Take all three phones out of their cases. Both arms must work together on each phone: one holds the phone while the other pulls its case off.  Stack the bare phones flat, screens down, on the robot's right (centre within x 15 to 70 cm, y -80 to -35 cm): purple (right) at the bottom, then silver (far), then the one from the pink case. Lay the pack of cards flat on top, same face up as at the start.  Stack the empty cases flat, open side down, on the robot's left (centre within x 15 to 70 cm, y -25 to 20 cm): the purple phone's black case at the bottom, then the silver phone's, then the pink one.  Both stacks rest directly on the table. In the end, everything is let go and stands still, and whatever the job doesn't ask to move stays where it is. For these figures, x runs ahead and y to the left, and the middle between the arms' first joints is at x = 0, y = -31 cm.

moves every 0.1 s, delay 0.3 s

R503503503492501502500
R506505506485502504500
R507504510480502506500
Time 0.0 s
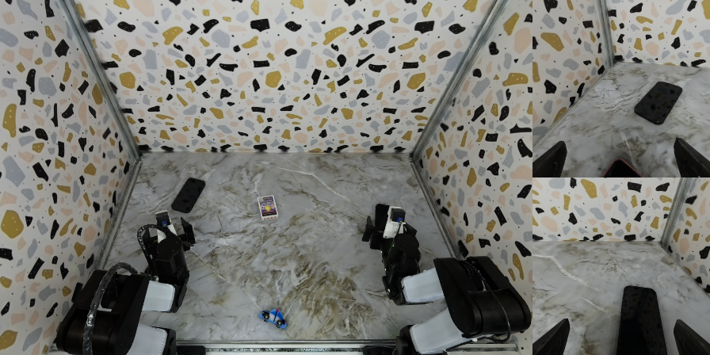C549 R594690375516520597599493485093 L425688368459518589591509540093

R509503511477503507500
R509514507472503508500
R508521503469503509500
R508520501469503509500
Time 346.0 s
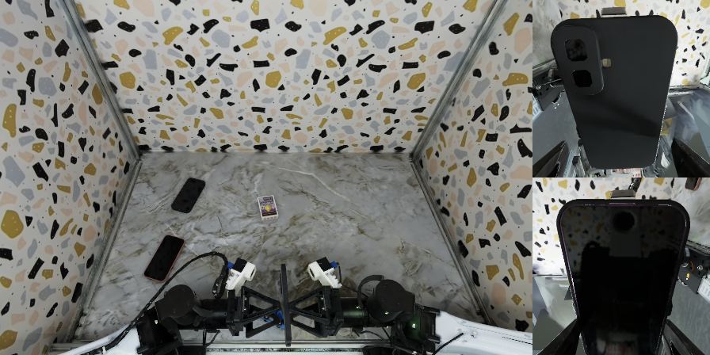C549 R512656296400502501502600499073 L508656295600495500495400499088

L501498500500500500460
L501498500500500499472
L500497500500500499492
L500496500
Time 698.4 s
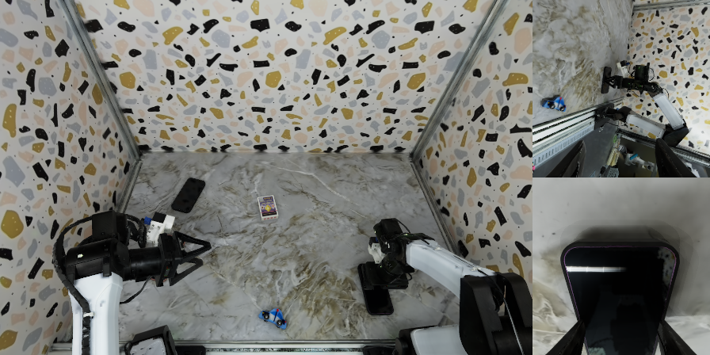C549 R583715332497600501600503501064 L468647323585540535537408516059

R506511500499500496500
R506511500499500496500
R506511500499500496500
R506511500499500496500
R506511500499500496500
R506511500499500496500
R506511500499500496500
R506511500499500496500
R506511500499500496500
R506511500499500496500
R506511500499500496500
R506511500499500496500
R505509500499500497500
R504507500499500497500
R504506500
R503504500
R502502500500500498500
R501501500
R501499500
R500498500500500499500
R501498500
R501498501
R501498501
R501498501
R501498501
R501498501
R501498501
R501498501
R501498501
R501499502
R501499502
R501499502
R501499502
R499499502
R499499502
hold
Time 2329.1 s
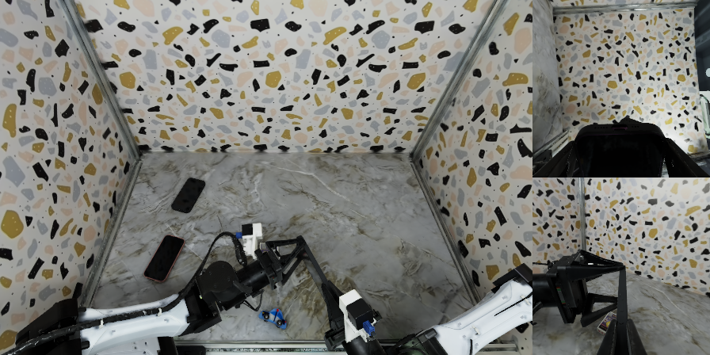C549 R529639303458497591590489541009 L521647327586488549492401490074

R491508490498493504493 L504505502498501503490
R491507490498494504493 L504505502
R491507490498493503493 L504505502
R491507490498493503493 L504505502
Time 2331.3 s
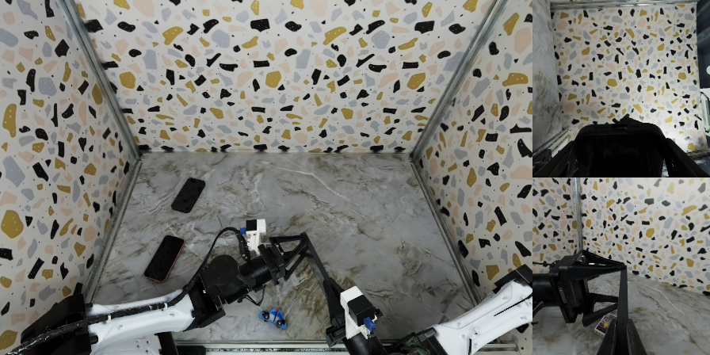C549 R530639305460497592591489539009 L523646329588488547492401490074

R487508485498491503493 L506504503498500503490
R487508485498491503493 L506504503498500503490
R487508485498491503493 L506504503498500503490
R488508485498491503493 L506504502498500503490
R488508485498491503493 L506504503498500503490
R488508485498491503492 L506504503498500503490
R488508485498491503492 L506504502498500503490
R488508485498491503492 L507504503498501503490
R488508485498491503492 L508504504498501503490
R488508485498491503492 L509504505498501503490
R487508485498491503492 L510504506498501503490
R487508484498491503492 L510504506498501503490
R486509484498491503492 L510504506498501502490
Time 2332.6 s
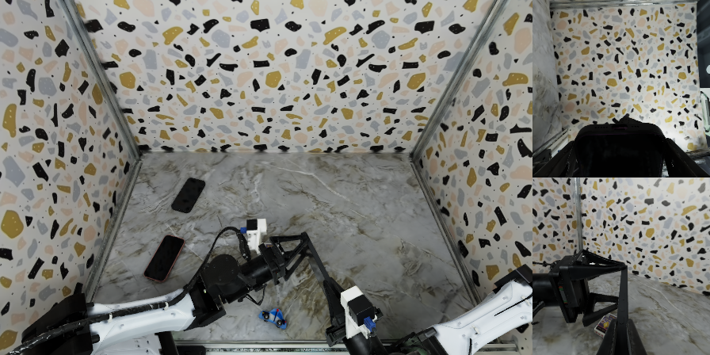C549 R530639305460497592591489539009 L523646329588488546492401490074

R486509483498491503492 L510503506498501502490
R486509483498490503492 L511502506
R486509483498490503492 L511500506
R485509482498490503492 L511499506
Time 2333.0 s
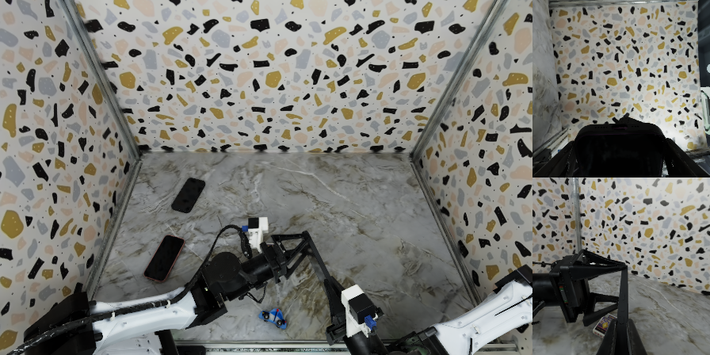C549 R530639305461497592592489538009 L524646329588488545492401490074

R484509482498490503492 L510499505
R484509481498490503492 L509500504
R484509481498490503492 L508500504
R484509480498489503492 L508500504
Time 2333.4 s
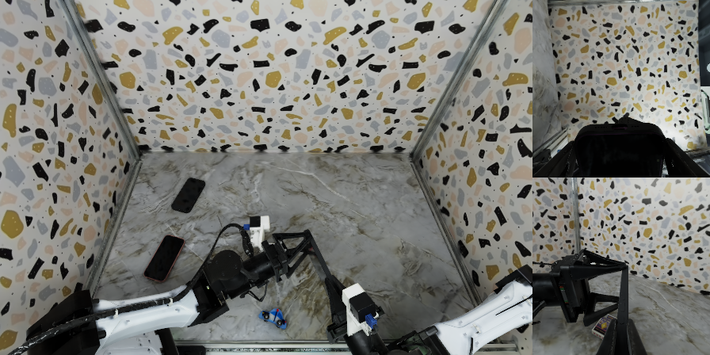C549 R531638306462497592592489538009 L525646330589488545492401490074

R484509480498489503492 L508500504
R484509480498489503492 L508501504
R484509480498489503492 L508501504
R484509480498489503492 L509502504
R484509480498489503492 L509502504
R484509480498489503492 L508502504498501502490
R484509480498489503492 L508501504
R483509480498489503492 L508502504
R483509480498489503492 L509503504498500503490
R483509480498489503492 L509503504498500503490
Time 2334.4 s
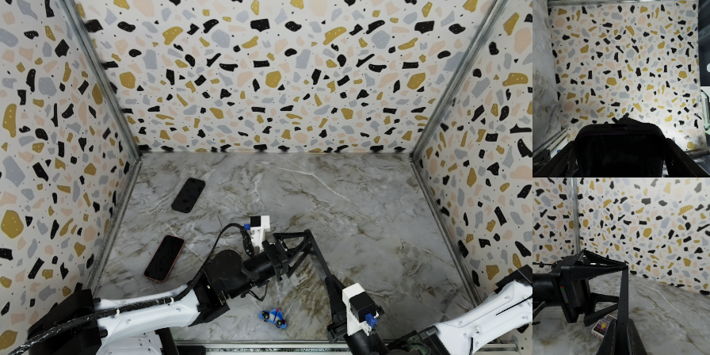C549 R531638306462497592592490538009 L525646330589488545492401491074

R483509480498489503492 L509504504498500503490
R483509480498489503492 L510504505498500503490
R483509480498489503492 L511504505498501503490
R483509480498489503492 L512502506498501503490
R483509480498489503492 L512501506498501502490
R483509479498489503492 L513500506498501502490
R482510478498488503492 L513500506498501502490
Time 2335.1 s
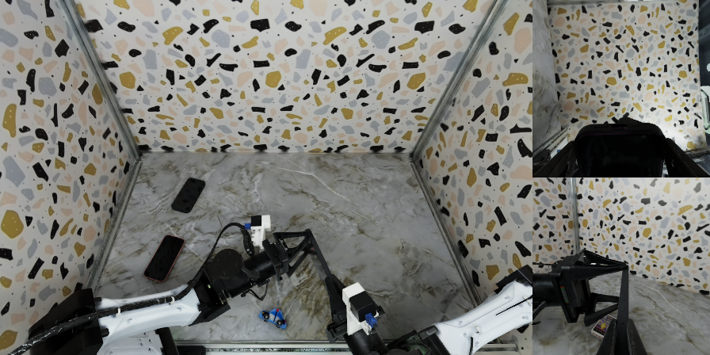C549 R531638306462497593592490537009 L525646330589488544492401491074

R482510478498488503492 L512499506
R482510478498488502492 L511499506
R481510477498488502492 L510500505
R481510477498488502492 L509500505
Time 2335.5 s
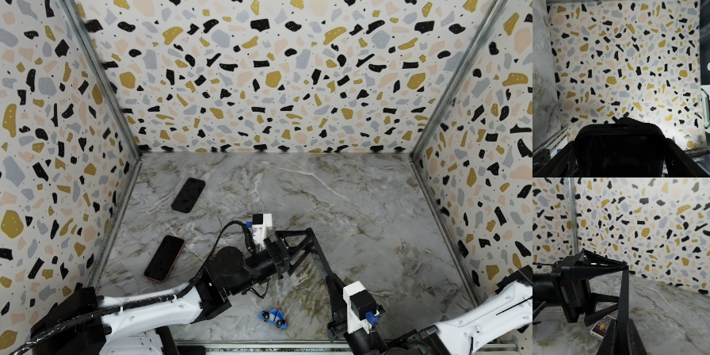C549 R532638307463497593593490536009 L526646331589489543492401491074

R481510477498488502492 L509499505
R481509477498488502492 L509500505
R481509477498488502492 L509500506
R480509477498488502492 L509500506
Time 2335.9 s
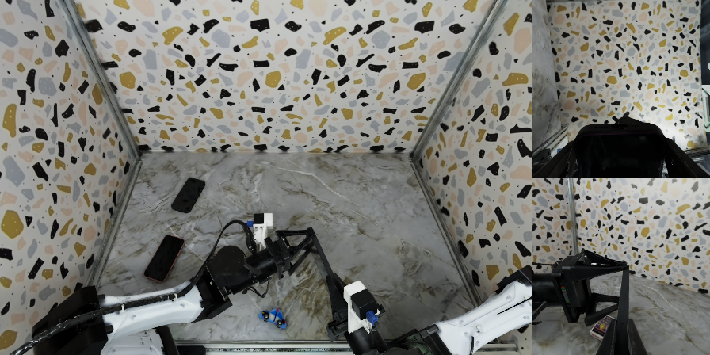C549 R532638307463497593593491536009 L526646331590489543492401491074

R480509476498488502492 L509500506
R480509476498488502492 L509500505
R480509476499488502492 L509501505
R480508476499488502492 L509501505
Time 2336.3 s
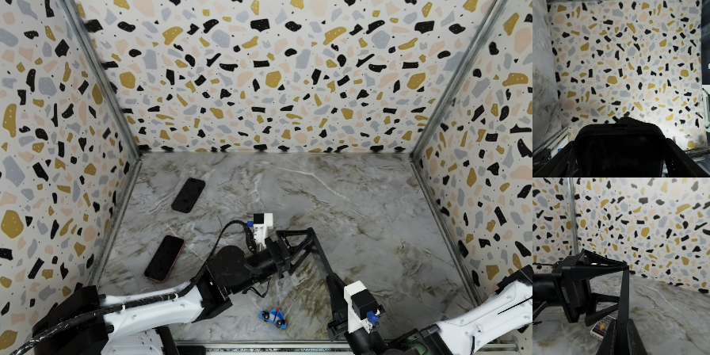C549 R532639307463497593593491536009 L527646331590489543492401491074

R480508477499488502492 L510502505498500502490
R480508476498488502492 L511502506498500502490
R480509477498488502492 L512502507498500503490
R481510477498488502492 L513501507498501503490
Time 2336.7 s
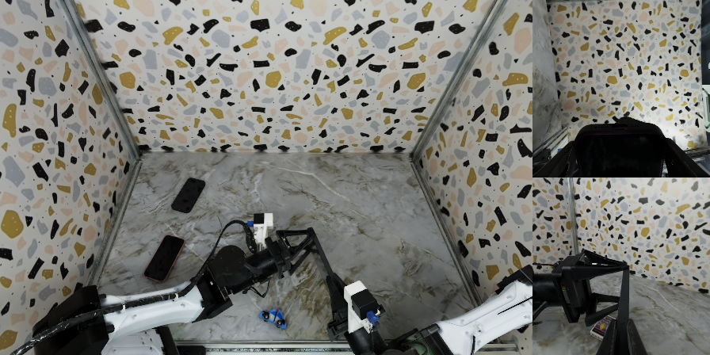C549 R532639307463497593593491536009 L527646331590489543492401491074

R481511477498488502492 L513499507498501502490
R480511476498487502492 L514500507498501502490
R480511475498487502492 L514500507498500503490
R479511475499487502491 L513500507498500502490
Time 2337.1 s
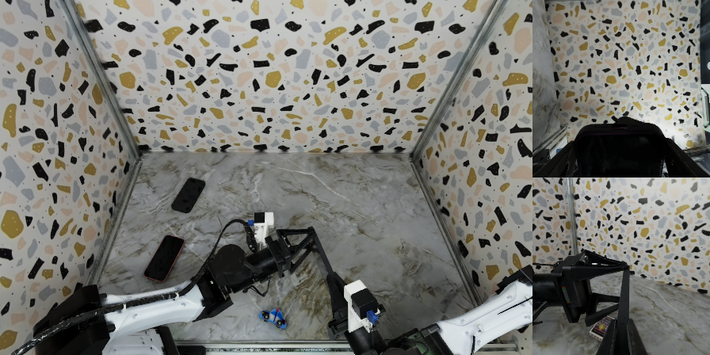C549 R532638307464497593593490536009 L527645332590488542492401491074

R479511475499487501491 L511500507
R478511475499487501491 L511501507498499502490
R478511475499487501491 L510500506498499502490
R478512474499487501491 L510501506498499502490
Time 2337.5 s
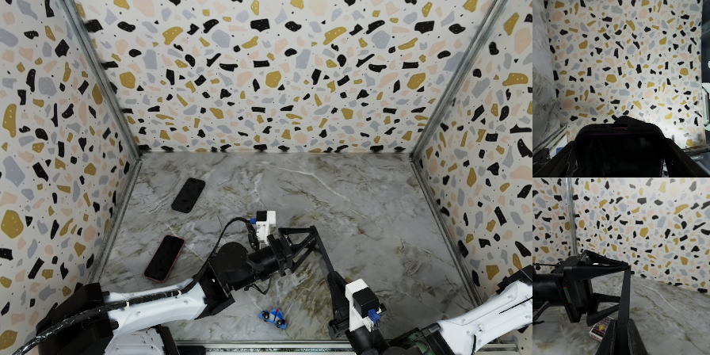C549 R532638308464497593593491536010 L528645332591489541492401491074

R479513475499487501491 L510501506498499503490
R479513475499487501491 L510502506498499503490
R479514475499487501491 L510503507498499503490
R479514475499487501491 L511505507498499504490
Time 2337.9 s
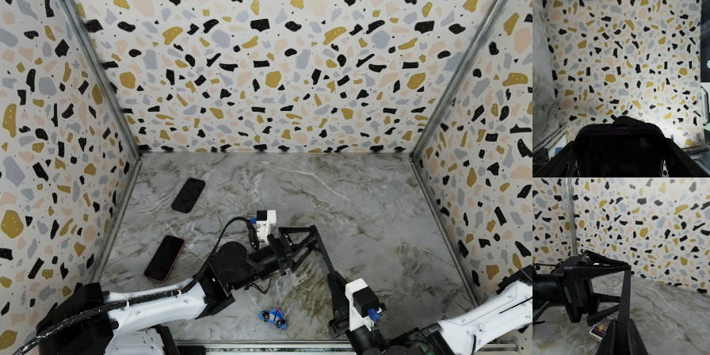C549 R532637308464497593593491536010 L528645332591488541491401491074

R479515475499487501491 L510505507498499503490
R479515475499487501491 L510504506498499503490
R479515475499487501491 L510504506498498503490
R479515475499487502491 L510504506498499503490
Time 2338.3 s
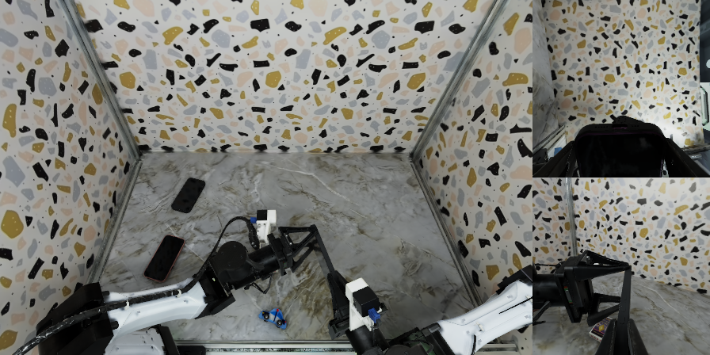C549 R532637308464497593593491536010 L528644332591488541491401491074

R479515475499487501491 L508504505498498503490
R479516475499487501491 L506505504498497503490
R479516475499487501491 L504506503498497503490
R479516475499487501491 L503510503498496504490
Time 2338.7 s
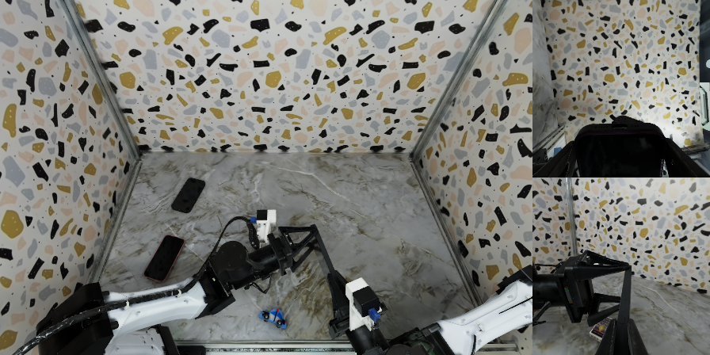C549 R532637308464497593593491536010 L528644332591488540491401491074

R479516475499487501491 L502510502498496504490
R479516475499487501491 L500510501498496504490
R479516475499487501491 L498511500498495504490
R479516475499487501491 L497511499498495503490
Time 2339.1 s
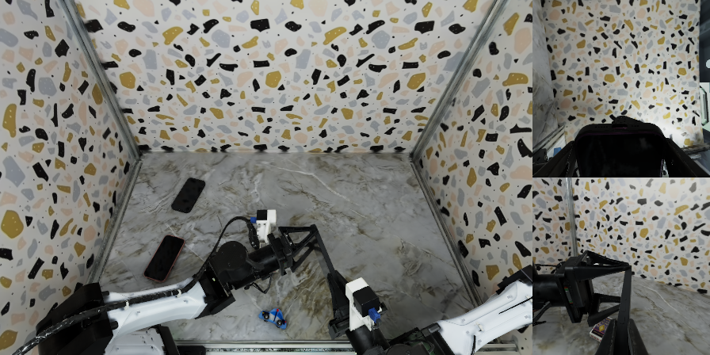C549 R532637308464497593593491536010 L528644332591488541491401491074

R480517476499488501491 L496512498498495503490
R480516477499488500491 L496512498498495503490
R481516478499489500491 L495512498498496503490
R482516479499489500491 L495512498499496503490
